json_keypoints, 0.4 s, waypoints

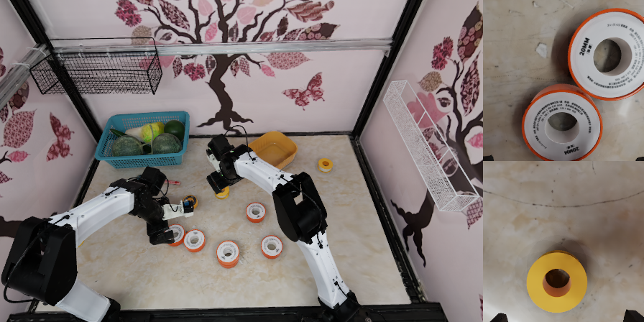R 439 4 82, 33 22 -92, 56 -83 0, 77. L 269 179 74, 6 -22 -97, -97 -25 0, 87. Camera -131 -61 875, 64 0 -76, -2 -100 -2
{"right": {"points": [399.5, -22.1, 192.5, 411.3, 44.1, 81.9, 466.1, -36.2, 82.3]}, "left": {"points": [262.1, 205.9, 191.2, 217.2, 165.8, 74.4, 320.9, 192.9, 74.4]}}

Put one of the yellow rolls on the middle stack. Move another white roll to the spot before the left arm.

{"right": {"points": [399.3, -17.5, 181.7, 407.4, 47.8, 70.1, 463.8, -31.7, 70.3]}, "left": {"points": [262.0, 207.6, 180.2, 215.4, 165.8, 64.4, 320.1, 191.7, 63.2]}}
